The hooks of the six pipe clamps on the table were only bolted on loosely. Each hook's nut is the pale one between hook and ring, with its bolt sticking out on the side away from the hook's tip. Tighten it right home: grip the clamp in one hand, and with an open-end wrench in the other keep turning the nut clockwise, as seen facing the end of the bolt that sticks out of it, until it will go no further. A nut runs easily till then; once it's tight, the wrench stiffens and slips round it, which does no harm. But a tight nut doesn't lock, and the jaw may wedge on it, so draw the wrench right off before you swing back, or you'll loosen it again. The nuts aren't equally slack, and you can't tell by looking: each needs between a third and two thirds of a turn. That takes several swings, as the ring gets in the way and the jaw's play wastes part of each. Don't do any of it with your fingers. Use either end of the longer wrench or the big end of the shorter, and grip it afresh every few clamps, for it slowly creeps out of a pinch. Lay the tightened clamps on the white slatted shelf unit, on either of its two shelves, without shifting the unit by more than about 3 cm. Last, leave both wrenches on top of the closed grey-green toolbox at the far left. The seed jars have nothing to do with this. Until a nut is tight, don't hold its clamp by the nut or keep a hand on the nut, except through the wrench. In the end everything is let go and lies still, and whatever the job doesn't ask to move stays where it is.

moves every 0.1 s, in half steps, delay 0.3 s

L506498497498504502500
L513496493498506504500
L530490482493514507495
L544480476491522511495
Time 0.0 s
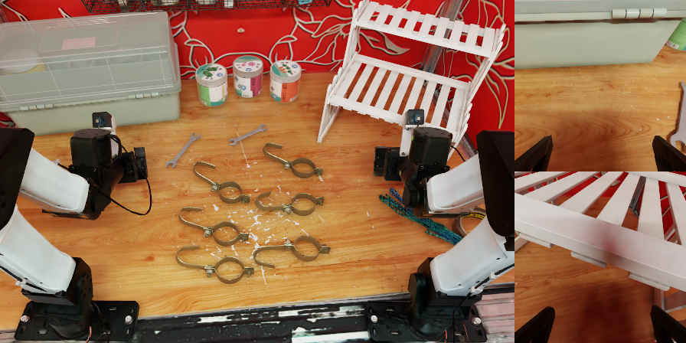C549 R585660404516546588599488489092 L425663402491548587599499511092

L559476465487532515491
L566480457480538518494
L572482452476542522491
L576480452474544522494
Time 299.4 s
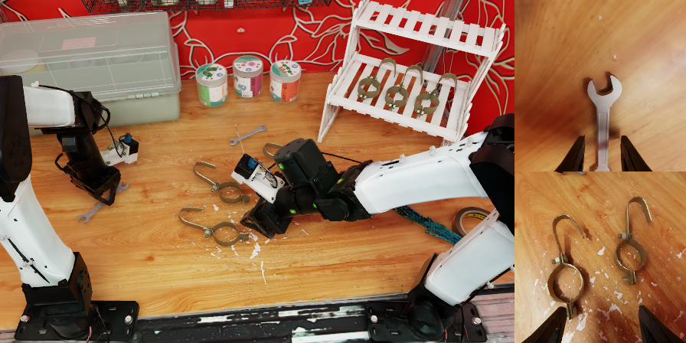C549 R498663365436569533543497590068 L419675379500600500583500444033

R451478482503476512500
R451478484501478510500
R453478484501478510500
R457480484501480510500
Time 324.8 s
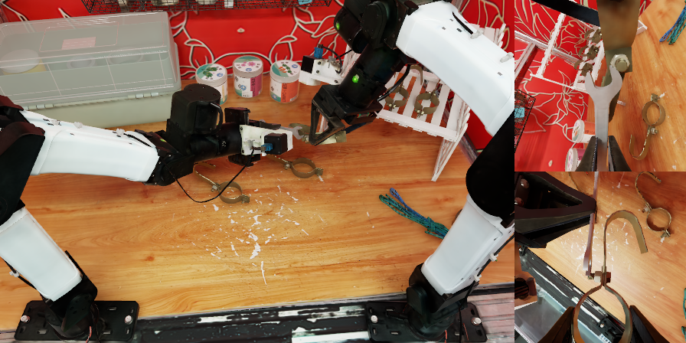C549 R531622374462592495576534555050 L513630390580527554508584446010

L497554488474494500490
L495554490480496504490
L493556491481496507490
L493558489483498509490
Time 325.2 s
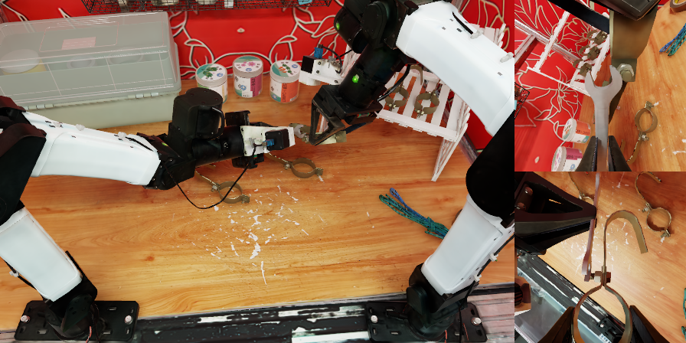C549 R531622374462592495576534555050 L514630388580526554516577439010

L493558489485498511490
L493558489485498511490
L495552492487498511490
L497542494489500509490
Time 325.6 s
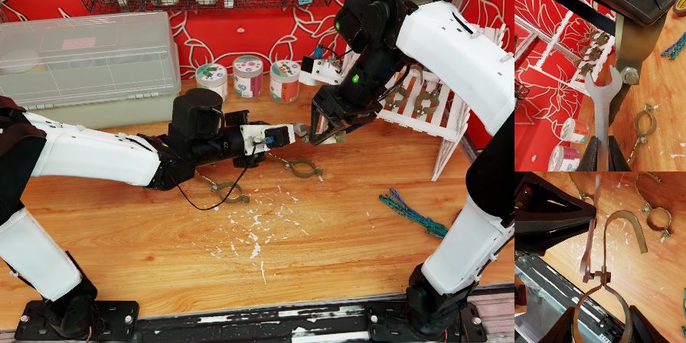C549 R531622374462592495576534555050 L514630388580526554518576437010

L498528494493502507490
L498514496496502504490
L498508498
L498504498
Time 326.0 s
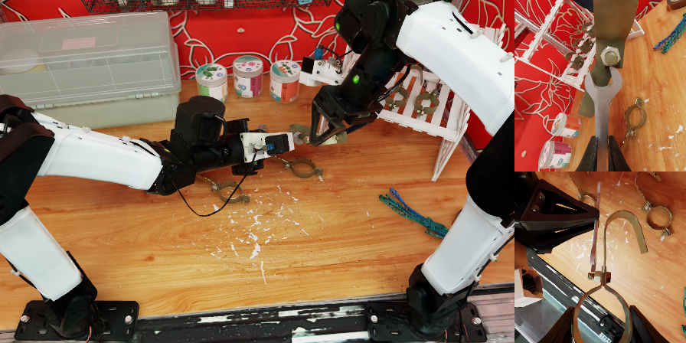C549 R531622374462593495576534555050 L513635388579531554517573434010

hold
hold
L500496500
L500496500
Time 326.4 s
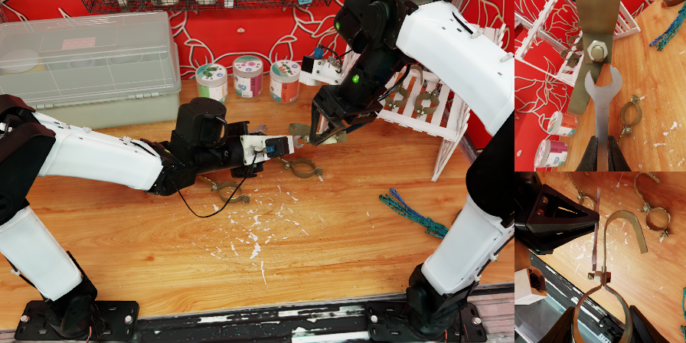C549 R531622374462593495576534555050 L513637387578533553515572433010

L500496500
L500496500
hold
hold
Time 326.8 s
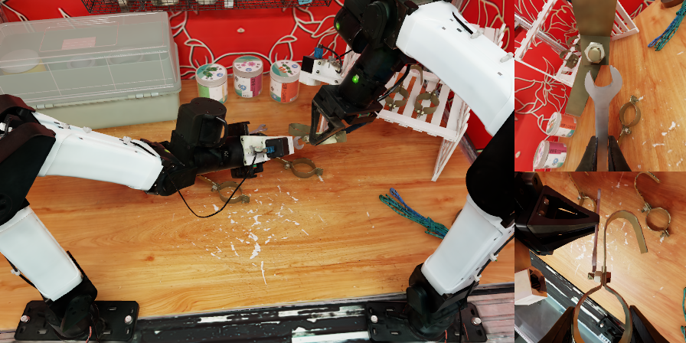C549 R531622374462592495576534555050 L513637387579533552515572432010

L500496502
L506492498
L512488497
L512486499
L510484501
L505482506496494496490
L505480508491492491490
L505478510489490489491
L505476510487490487491
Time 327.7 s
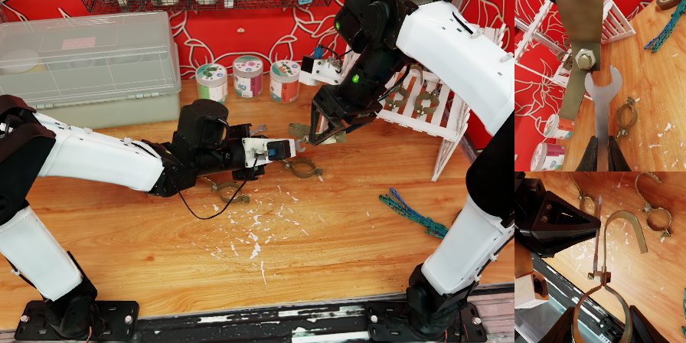C549 R531622374462592495576534555050 L514638385579534551513572432010

L507474511500494494490
L507472511512500501490
L507474511522504506490
L507474511527506510490
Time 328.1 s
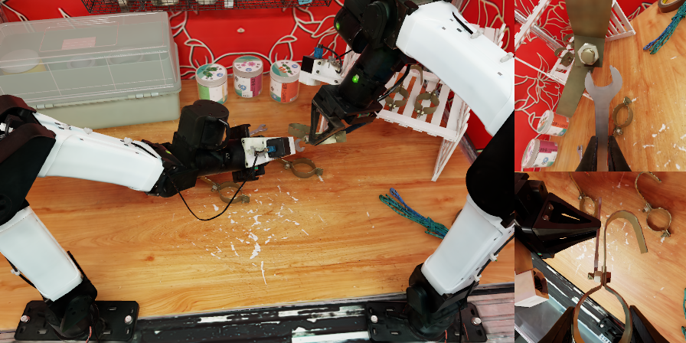C549 R531622374462592495576534555050 L513639385579535551517567428010

L507472511516502503490
L507472511502496494490
L507472511493492487491
L507472511487490483491
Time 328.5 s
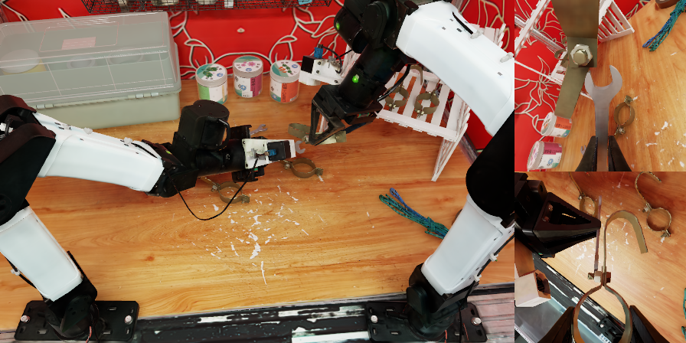C549 R531622374462592495576534555050 L513639385578535551513571431010

L509470509497494490491
L509468509508498497491
L509468509510498499490
L509470509510498499490
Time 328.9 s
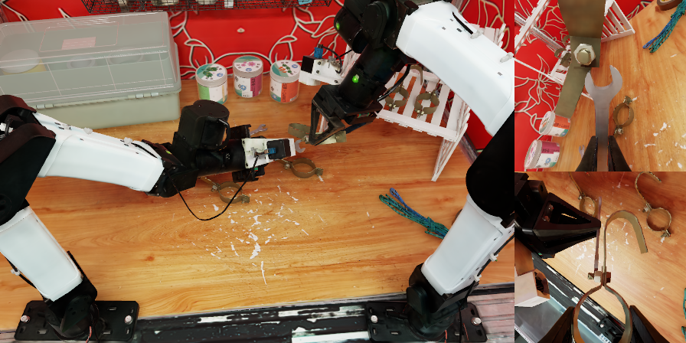C549 R531622374462592495576534555050 L513639385578535551516568429010

L507468511508498499490
L507470511508498499490
L507470513508498497490
L507470511508498497490
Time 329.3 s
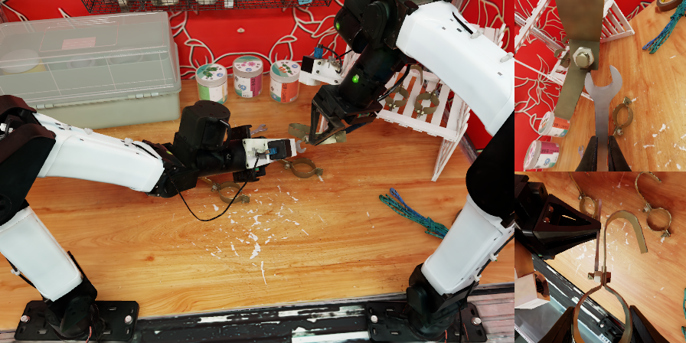C549 R531622374462592495576534555050 L514639385578535551515569429010

L505474508506498497490
L503480506
L502486502
L500492500
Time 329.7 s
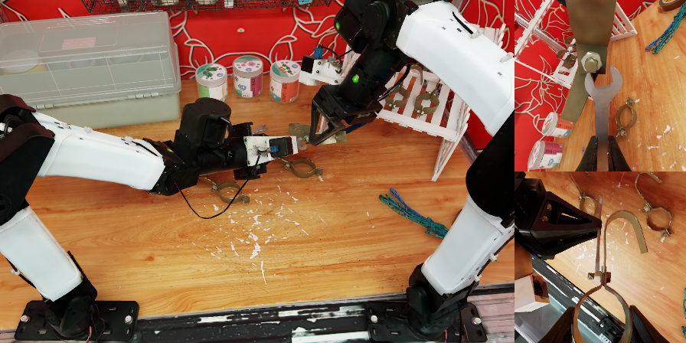C549 R531622374462592495576534555050 L514637386578534552516570430010

L500494500
L500494500
L500494500
L500494500
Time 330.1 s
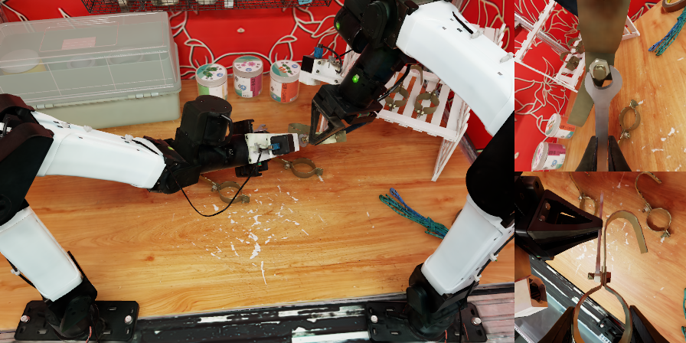C549 R531622374462592495576534556050 L515636386578533553516571431010

L500494500
L500496500
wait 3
L502498498496498498490
L504498494491496493490
L507496493489494493490
L509496493487494491491
L504496498494496498490
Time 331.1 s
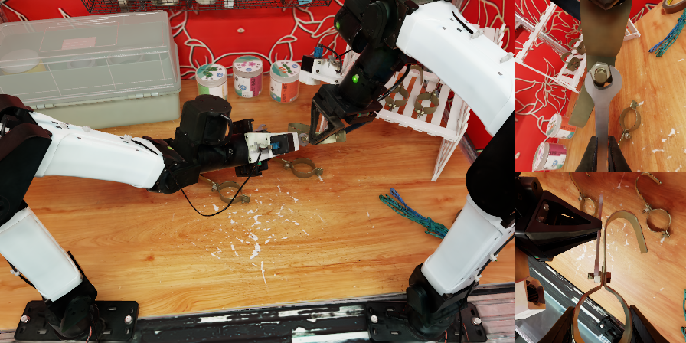C549 R531622374462592495576534556050 L515635386578533553517571431010

L502494502502500500490
L502490506511504507490
L499486510519508512490
L499482514531512519490
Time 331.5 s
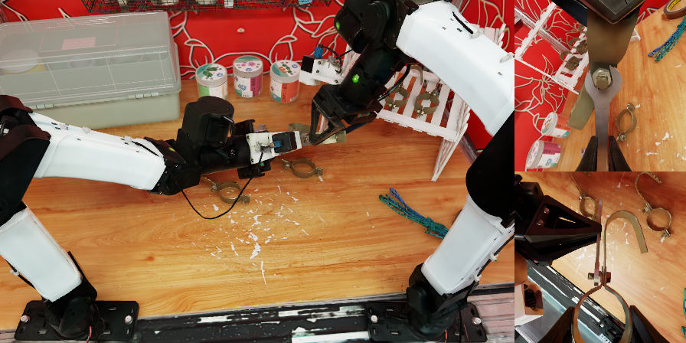C549 R531622374462592495576534555050 L516635385578533553520567429010

L501476514538516523490
L501474514544520528490
L501472512546522530490
L501474508540520525490
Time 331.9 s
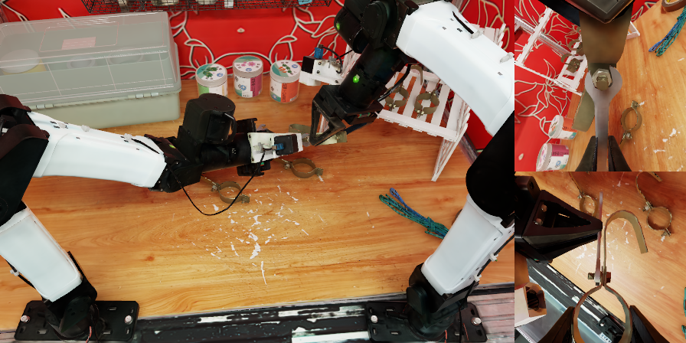C549 R531622373462592495576534555050 L516634386578534553513574434010

L504478504534518521490
L504484500523514514490
L504488496515512509490
L504492494510510505491
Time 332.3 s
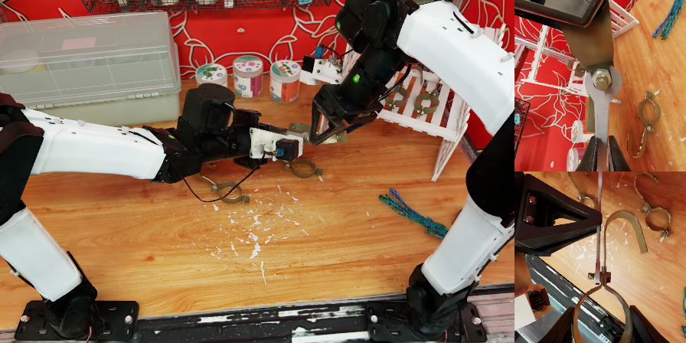C549 R531622374462592495576534555050 L515631389577534554498586449010

L504494494506510502491
L504496494504508502491
L504496494504508500491
L504498494502508500491
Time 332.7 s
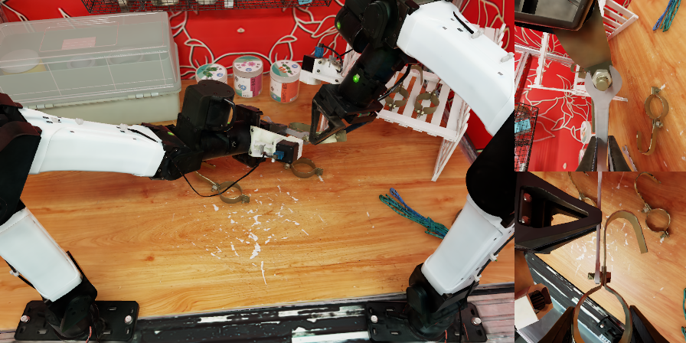C549 R531622374462592495576534555050 L515630389577533555493589455010

L504498494500506500491
L504500494
L504498494
L504498494
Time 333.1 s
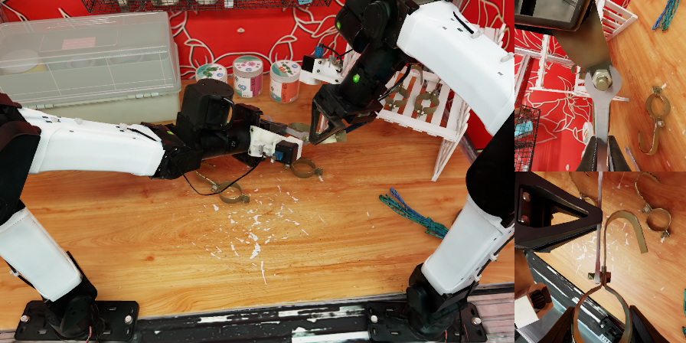C549 R531622374461592495576535555050 L515629389577533554492590457010

L502500496
hold
hold
L500502498494498496491
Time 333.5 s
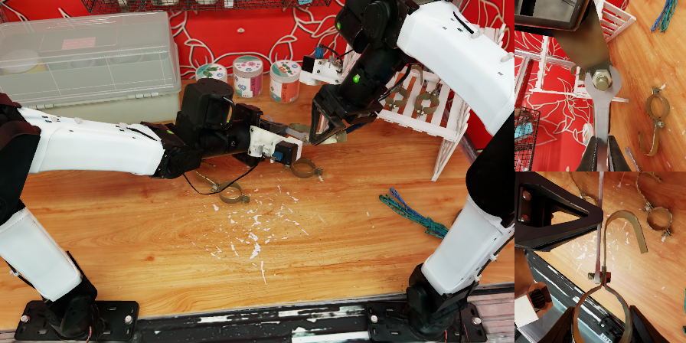C549 R531622374461592494576535555050 L516629389578533553491590457010

L498506498489496491491
L496514498481492486491
L494520498475490482491
R500502504 L490522501479490484491
R500502504 L486524505485492487491
R500502504 L483524507497486484490
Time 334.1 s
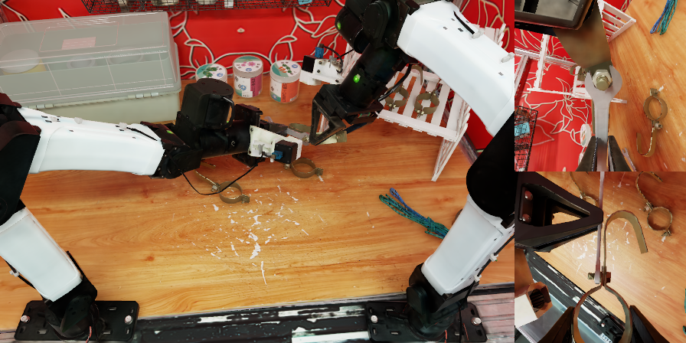C549 R531622373461592495576535555050 L516630389578534552493588453010

L479526510506480480490
R502504502 L477526512512476481490
R504504500 L478528520500486496490
R508504501 L480532524487500511490
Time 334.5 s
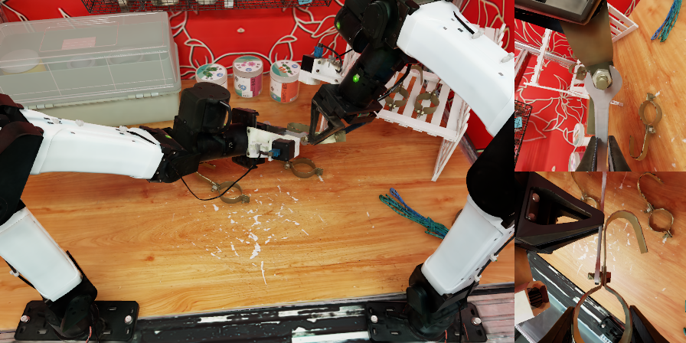C549 R530621373461592495575535556050 L515630388580531552500586449010

R508504499 L486534521476512522490
R508504499 L489536517469520530490
R508504495494502498490 L489536511483504517490
R509506491494502496490 L488538505498486502490
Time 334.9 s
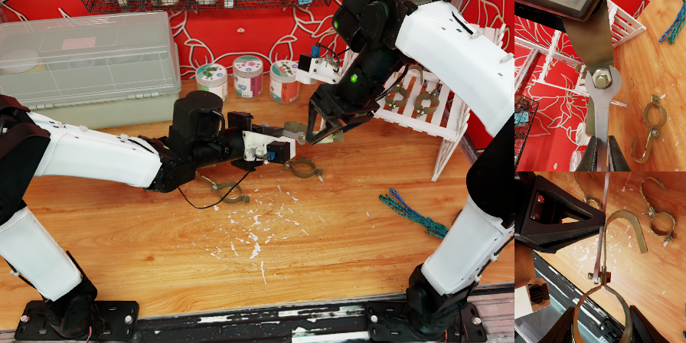C549 R529621374460591496574535557050 L514630389581527553504587450010

R509506489495500494490 L488538503504482496490
R509506491494500496490 L483536509502482498490
R506504497 L481534516500482504490
R502504502 L481532516498484504490
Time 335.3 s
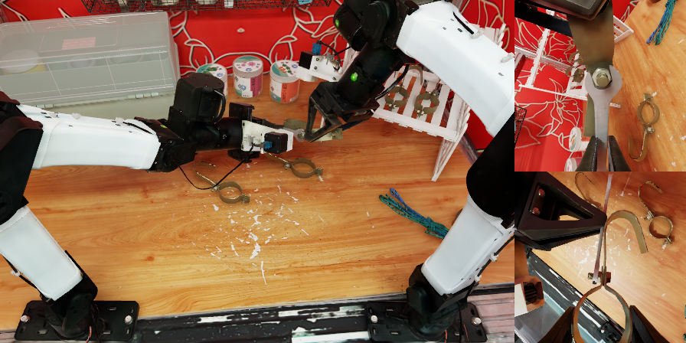C549 R529621375459591496574536556050 L514630389583533546497584446010

R502504502 L478534518498484504490
R502504502 L478534518498484504490
R502504502 L481532516496484506490
R504502502 L483532515493486507490
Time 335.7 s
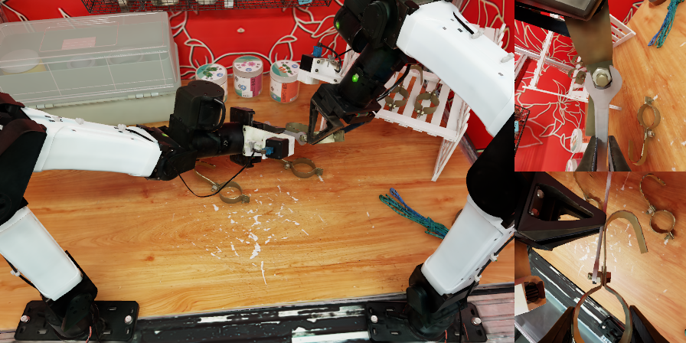C549 R530621374460591495575536556050 L515631388583530547499585447010

R504502500 L487530513493490507490
R504500496 L489526511495492508490
R504498494 L489524509495492508490
R502496494 L489522507495494508490
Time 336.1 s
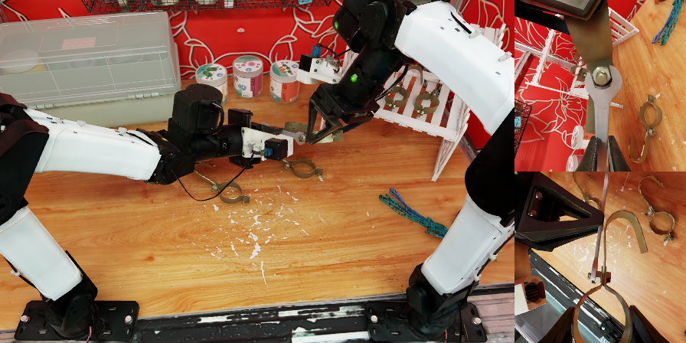C549 R529622374460591495575536556050 L514631389582529550501585448010

R501496492 L490522505496494506490
R501496492 L490520503496496506490
R497494492 L494516502496498506490
R480490500503496508490 L511490491500508498490
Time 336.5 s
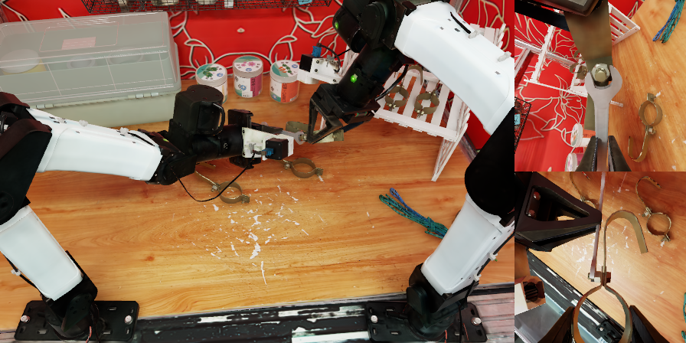C549 R530622375461592496575535556050 L514632390581529551502585448010

R475488506507496513490 L521474486505512492490
R477490510507498513490 L523470486505512490490
R477490508507498511490 L521470488505510492490
R482490505505498508490 L517470493507508493490
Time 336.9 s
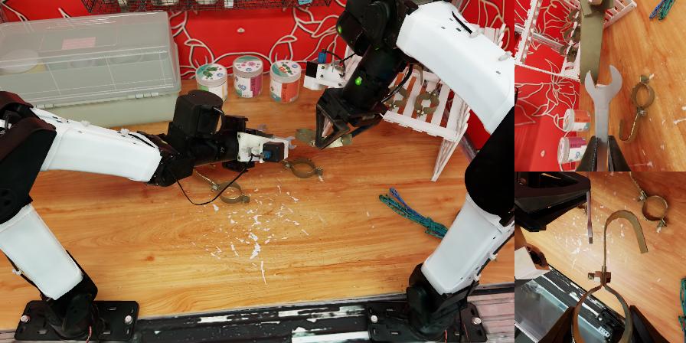C549 R534623373466594493578532553050 L509638392575537556500583444010

R488492501503498506490 L514472497507506493490
R494494500 L510474501506504495490
R498496500 L506480502504502494491
L502486502
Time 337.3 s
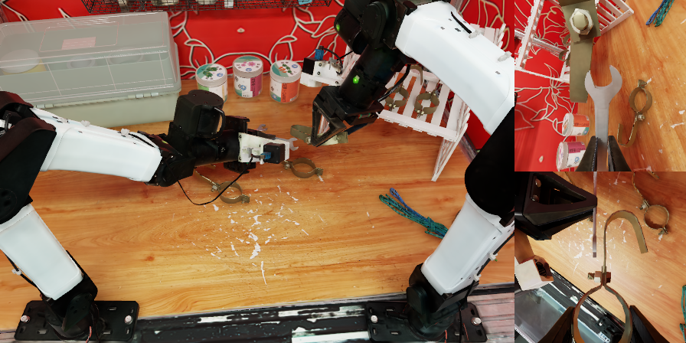C549 R531623374463593494576534555050 L510638391577536553500583444010

L500494500
hold
hold
hold
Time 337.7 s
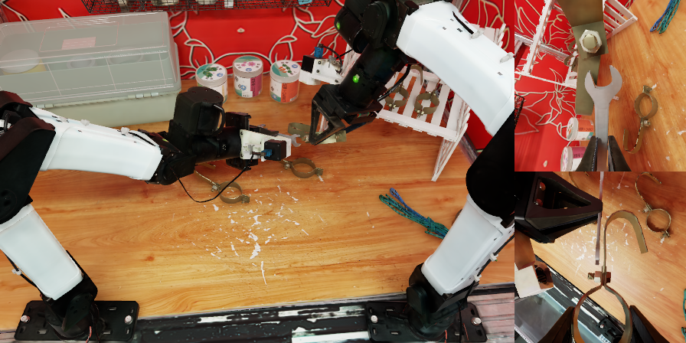C549 R531622374461592495576535556050 L512635391579533552501584446010

hold
L496496496
L497494494498498500490
L499496490492494497490
L501504486486492495490
L499514490484492497491
L496518496486492499491
